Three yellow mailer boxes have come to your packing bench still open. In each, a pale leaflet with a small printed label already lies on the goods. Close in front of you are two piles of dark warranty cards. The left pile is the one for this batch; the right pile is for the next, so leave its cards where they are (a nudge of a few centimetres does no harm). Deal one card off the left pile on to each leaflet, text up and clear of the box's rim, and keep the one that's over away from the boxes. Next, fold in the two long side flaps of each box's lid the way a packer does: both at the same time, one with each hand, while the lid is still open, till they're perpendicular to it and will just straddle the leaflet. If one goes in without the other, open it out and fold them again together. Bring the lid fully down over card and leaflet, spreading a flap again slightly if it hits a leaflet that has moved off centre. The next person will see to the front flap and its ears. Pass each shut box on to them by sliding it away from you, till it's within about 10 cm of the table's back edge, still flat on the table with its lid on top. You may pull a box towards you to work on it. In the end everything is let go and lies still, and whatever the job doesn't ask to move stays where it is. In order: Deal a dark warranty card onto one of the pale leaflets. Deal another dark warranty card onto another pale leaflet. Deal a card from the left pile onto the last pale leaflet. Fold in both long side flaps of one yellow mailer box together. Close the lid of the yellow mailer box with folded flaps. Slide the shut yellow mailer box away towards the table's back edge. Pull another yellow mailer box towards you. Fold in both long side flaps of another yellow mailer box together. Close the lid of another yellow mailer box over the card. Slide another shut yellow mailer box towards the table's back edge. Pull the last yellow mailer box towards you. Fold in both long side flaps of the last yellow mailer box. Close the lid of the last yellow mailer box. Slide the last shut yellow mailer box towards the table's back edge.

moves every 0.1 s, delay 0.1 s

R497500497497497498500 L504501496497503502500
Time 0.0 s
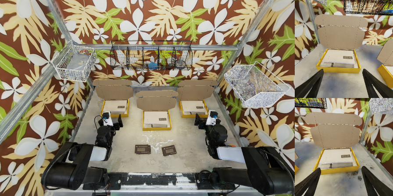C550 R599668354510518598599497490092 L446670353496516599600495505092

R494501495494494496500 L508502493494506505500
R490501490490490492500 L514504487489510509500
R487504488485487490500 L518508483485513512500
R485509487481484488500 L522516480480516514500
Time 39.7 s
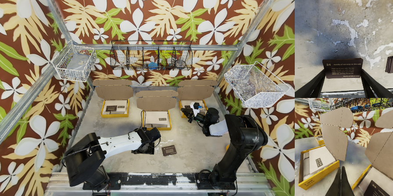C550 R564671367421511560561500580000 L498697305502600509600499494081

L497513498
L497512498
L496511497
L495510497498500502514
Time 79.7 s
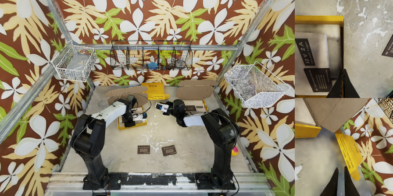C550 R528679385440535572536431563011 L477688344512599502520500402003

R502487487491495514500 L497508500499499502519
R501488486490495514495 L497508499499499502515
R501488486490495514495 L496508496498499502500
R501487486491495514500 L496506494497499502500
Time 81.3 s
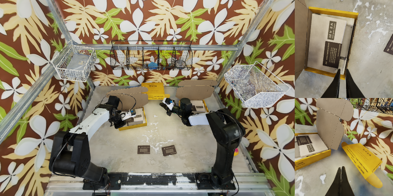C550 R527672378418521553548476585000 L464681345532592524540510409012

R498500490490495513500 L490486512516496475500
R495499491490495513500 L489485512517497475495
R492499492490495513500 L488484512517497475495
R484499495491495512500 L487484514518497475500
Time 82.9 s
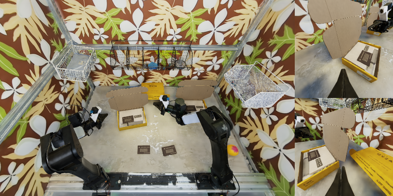C550 R515671379411511544544499590000 L434674358563525574575503434000

L491494504507501492500
L494494502506502495500
L494497502505502495500
L494498501504501495500
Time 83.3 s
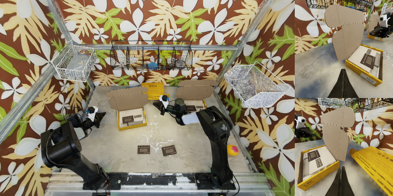C550 R515672379411511544544500590000 L431672360563517576576503436000

L492501502504500494500
L492501501504500494500
L494501500503501496500
L497500499502502497500
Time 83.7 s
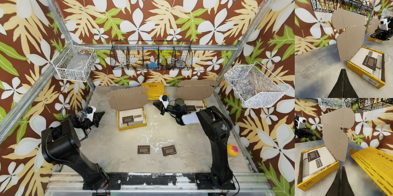C550 R515671379411510544544500590000 L429672361563512577578500437000

L499499498502502499500
L499501498
L499502498
L499503498
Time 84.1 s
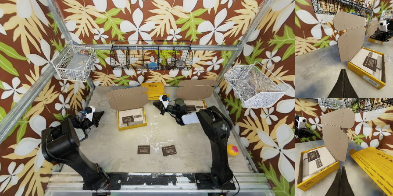C550 R515671379411510544544500590000 L429671361563511577577501437000

L499503498
L499503499
hold
hold
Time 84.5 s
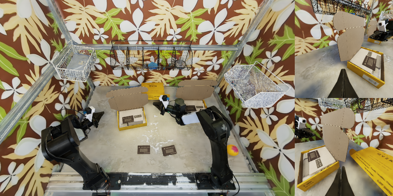C550 R515671379411510544544500590000 L429672361564511576576500436000

hold
hold
R500501510 L501501514
R499501520 L502501527
R494501532 L501502540
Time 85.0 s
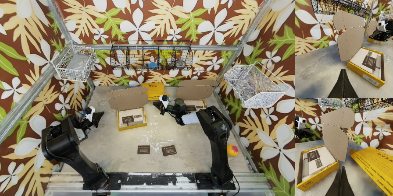C550 R513672382411509544544499590000 L428673364565511576576500435000

R490503538 L502501547
R492504527 L500500535
R488507522497500498500 L504501533500497500500
R484508521497500498500 L509502533500497500500
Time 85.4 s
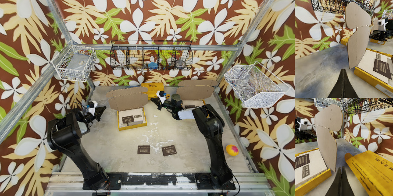C550 R510672391411508544544498590000 L429674374565510575576500435000

R477506518 L519501532
R471506509 L525500527
R476505493497500498500 L523496509500497500500
R484502485497500499500 L517495496501496500500
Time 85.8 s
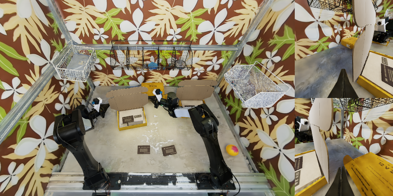C550 R501673393410509543543498590000 L437675381566511574575500434000

R498499480 L511495483500496500500
R505496475 L510490476501497501500
R504482473 L508482476504498502500
R502467476505501503500 L508480478505498502500
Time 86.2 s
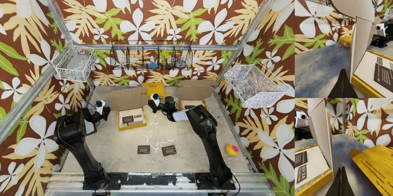C550 R502682386411516542544504590000 L440677374565512575576496435000

R498461479507501504500 L510483481505498502500
R497465482506501504500 L510485484504499502500
R497470489505501503500 L508486491504499502500
R497474492504501503500 L509487496504498502500
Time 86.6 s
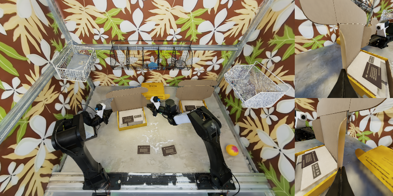C550 R501678379411515543543502590000 L443675368565511575576497435000

R496476494504501503500 L510488498503498502500
R496476494504501503500 L511490498503498502500
R496476495504500503500 L510489499503499501500
R495476496504500503500 L509490500503499501500
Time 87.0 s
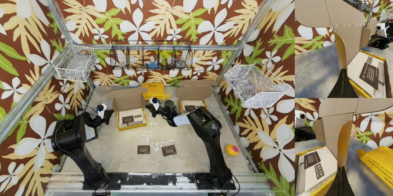C550 R500677377411514543544501590000 L445674367564512576576498435000

R494476497504500503500 L509490501503498501500
R494476497503501503500 L509490501503498501500
R495476498503501503500 L508490502503498501500
R495476499503500503500 L507490502503498501500
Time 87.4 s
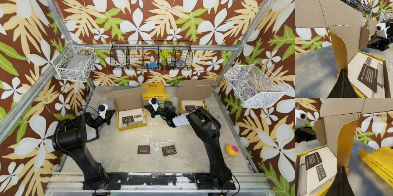C550 R498677376411514543544501590000 L447674367564511576576498435000

R498476500504500503500 L505490502503499501500
R499476501504500503500 L504490501502499501500
R499476501504500503500 L503491501
R499476501504500503500 L503491501502499501500
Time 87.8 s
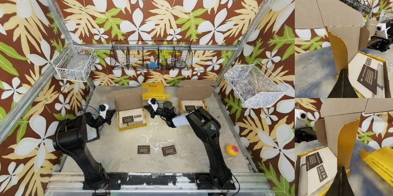C550 R497677376411514543544501590000 L448674367564511576576498435000

R499476501504500503500 L503491501
R499478501503500503500 L503491501
R499483501503500502500 L502493501
R499491501 L501497500
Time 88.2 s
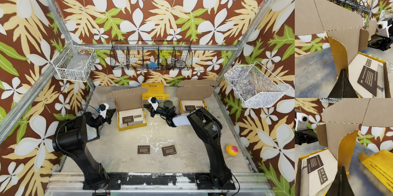C550 R497672376411511544544499590000 L448671367564510576576501436000

hold
L500502499
hold
hold
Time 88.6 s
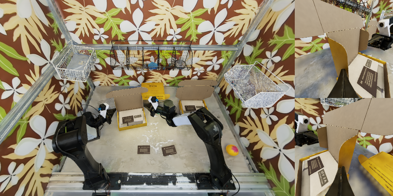C550 R497671376411510544544499590000 L448672367564510576577500436000

hold
R500502500
R500503500
R500503500
R500503500
R500503500
R509503500 L493500492
R517504501 L486500484
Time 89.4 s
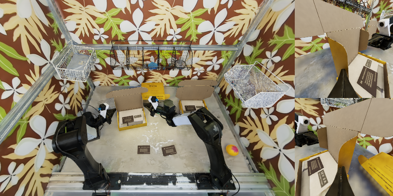C550 R497671376411510544544499590000 L449672367564510576577500436000

R516502504495498501500 L494500479500499505514
R513500506491496503500 L502500478499499510506
R508495511485494506500 L517500474498499516505
R503493514480491509500 L523504472497498521500
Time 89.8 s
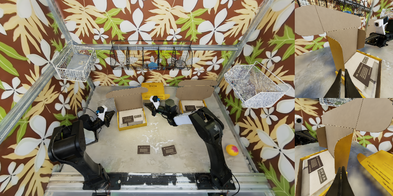C550 R500670378410510542542505590000 L448669360561514578578505437004

R500496515475489509500 L526510469494496523505
R501507514471488509500 L524516469492495525500
R502520513467488507500 L521520469490493526506
R502525511466487506500 L519523469488492526500
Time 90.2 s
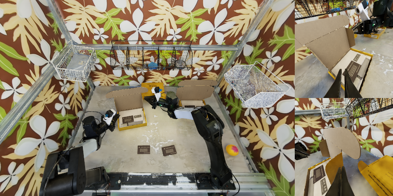C550 R499661385405504532532524592000 L460666349557527578575523438010

R501522512466487507500 L517525468487490526506
R501517512467487507500 L515526468487489527500
R502515512467487508500 L511528471488488528506
R503515512467487507500 L507528474490487529500
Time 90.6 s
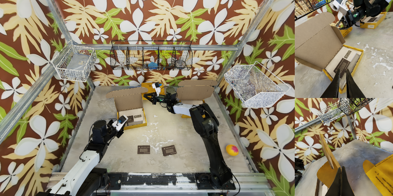C550 R497660392402501519517552584000 L473668337546545577567539437018

R498516510469488507500 L503526480493486529506
R494517508471489506500 L502519486498486529500
R481519499478492503500 L500512494503485528506
R472519493485495501500 L501505501507485527500
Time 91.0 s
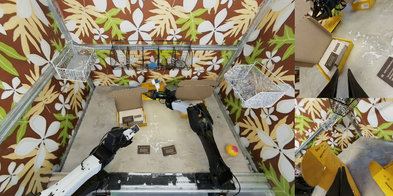C550 R495660395401497512507568573000 L480675328532558575556552436024

R479517476490493499500 L500501505510485525506
R489517462493490498500 L501499507512486523505
R501518468494491498500 L498495509511488516500
R510512465497489498500 L501492509512489514500
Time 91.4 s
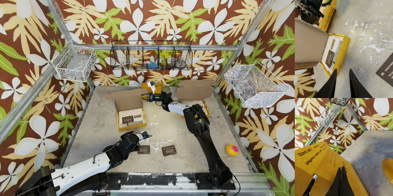C550 R490666387400500506503575566000 L482681326512560579542569442030

R510502461502486499500 L506491509512491513500
R510500460503485499500 L510492507511493512500
R510507459504486498500 L511493506511493513507
R510514458504488496500 L511494506512493514507
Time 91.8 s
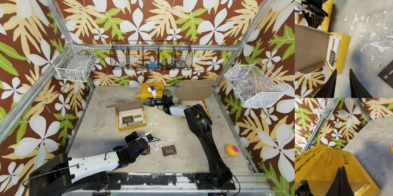C550 R493669377400502495498576565000 L486681326500554584531580449035

R509515461504490496500 L510495505511493513500
R507520464504492492500 L509498503511493515505
R505524469504494490500 L508498503510493515500
R505525472503495489500 L508498502509494514500
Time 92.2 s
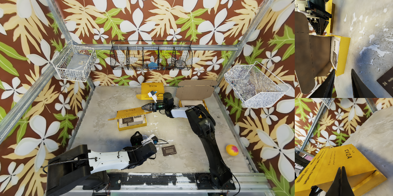C550 R494674369401508490499574567000 L490683326492547588521587455040

R504527478502498488500 L505501503510494514500
R505528483501500487500 L502503504511495513500
R505527486500502487500 L501505504511495513500
R505523488500502488500 L501502504510496510500
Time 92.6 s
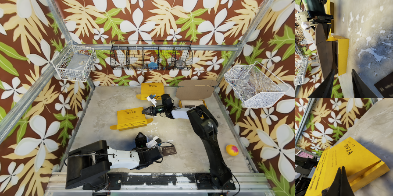C550 R494681364403520490508572569000 L492686325483539590509592461041

R505520490499502490500 L502499506509497505500
R505518492499502492500 L501498506509497503500
R505517492499502493500 L500501507508497502500
R505517493499502494500 L499504506508498504500
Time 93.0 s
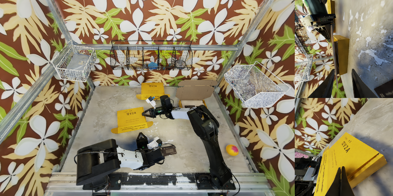C550 R495685363404527493515571569000 L493686326482534592509594467041

R504515493499502495500 L498505506507498504500
R504512493499501496500 L496504505506498505500
R504511493498501496500 L496502504505498504500
R504511493498500496500 L496501503504498504500
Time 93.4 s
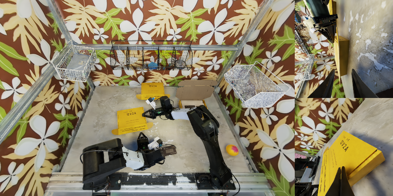C550 R495685363404528494516570570000 L494687327482531593508595470041

R504511493498500496500 L495501502503498504500
R504511493498500497500 L495502502503498505500
R504511493497500497500 L494502502502498505500
R504511493497500497500 L495502501502499504500
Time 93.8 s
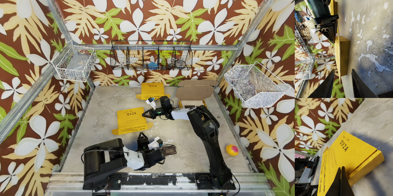C550 R495685363405529495517569571000 L493688327481530594507596471041

R504511494496500497500 L497500501501499503500
R503510494496500498500 L498500501
R502510495496500498500
R502510495496499498500
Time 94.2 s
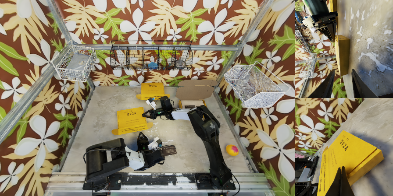C550 R495685362405530495518568571000 L493688327480528594505596473041

R502509496496499498500
R501509496496499499500
R501508497496500499500
R501508497496500499500
R501508497496500499500
R501508497497500499500
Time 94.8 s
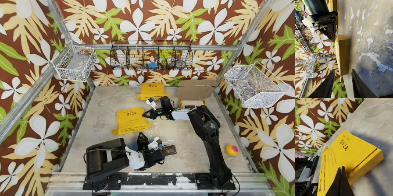C550 R495685362405530495518568571000 L493688328480528594505596473041

R501508497497499499500
R501507497497499499500
R501507497497500499500
R501507497497500499500
R501507497497499499500
R501507497
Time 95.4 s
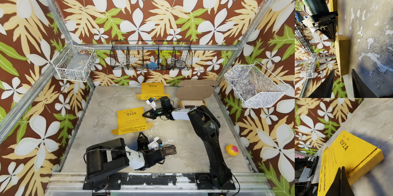C550 R495686362405530495518568571000 L493687328480528594505596473041

R501507497
R501507497
R501507497
R503501497500498497500 L498500509
R504495497502496495500 L495500518
R508486497505494492500 L493501528500501499500
R512477496508493490500 L493501532500503499500
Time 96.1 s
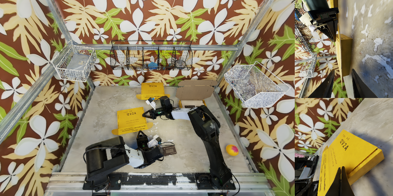C550 R496686361407535491518568571000 L489688334476528593505596473041

R522472496510492488500 L499500529500505499500
R531466500514492488500 L505497524501506498500
R539465504517492488500 L509496514501507498500
R546462510521492489500 L509497506501506498500
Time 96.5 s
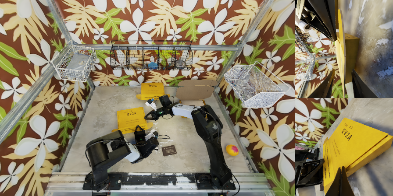C550 R503687356414547482522568570000 L488688341477528593505596473041

R534460514522494494500 L506499501500505499500
R532454517525492495500 L504500499500504499487
R533450518528491495500 L503501499500503499487
R525451521527493498500 L502501498500503499492
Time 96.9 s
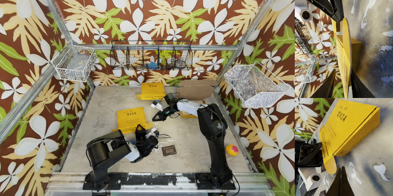C550 R515687353422559476525563573000 L489687341479527594505596473029

R529451521528492497500 L502500499499502499471
R535454522528492495500 L501500499500501500471
R527456524527493497500 L501499500500501500489
R532456524527493496514
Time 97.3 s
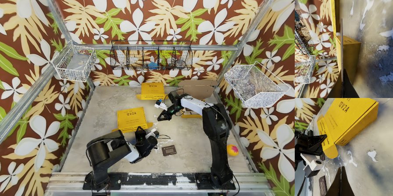C550 R525684353429566475525556579000 L489687341480527594506596473002

R535457523528491494505 L501500499
R528459523526492496500
R533459525527492495500 L491500508
R537461525527491493505 L481499517
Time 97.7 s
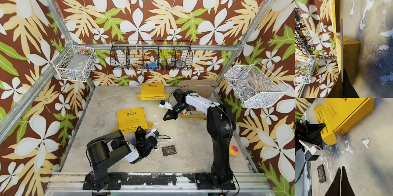C550 R536682352438574475523548585001 L488687342481528594505596473002

R529462525526493495506 L482499517
R531463526526493495506 L475498522
R532464526527492494505 L471498525
R531465526526492494500 L470498525
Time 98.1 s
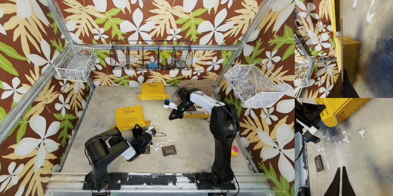C550 R544681352445580475521542588003 L482687348483529594505596472002

R535466528526492493505 L468498527
R537467529527492492505 L469497528
R535467529526492493500 L471497526
R536468529526492492505 L471497529502500501498
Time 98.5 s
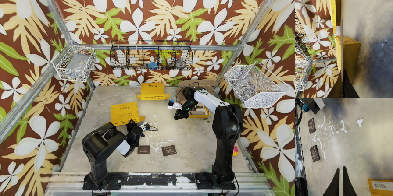C550 R556681353454586478518534592006 L471687357481529594506596471002

R538469529526491491505 L472497531502502501498
R535469529526492491500 L475497530
R538470530526492491500 L476496534502503501498
R540471531526492490500 L478496538502503501498
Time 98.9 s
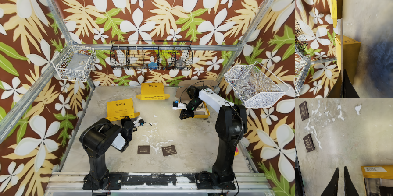C550 R566681355463591481514525596010 L462687366483529594505596472002

R538472530525492491500 L481496537502504500498
R539474529524492490507 L481497538502505501498
R540475529524491489507 L482496539502506500498
R538475528524492489500 L484496537501506500498
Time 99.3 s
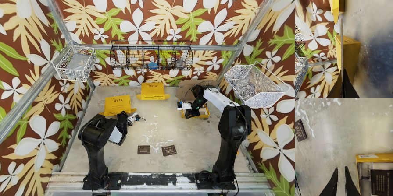C550 R576682356472595485509519598016 L455687377486528595504596472002

R541475530525492488500 L484496539501506500498
R543474532526491488500 L485497541501506501498
R540474534526492488500 L486499538501506500498
R537478535525493489506 L487499540501506500498
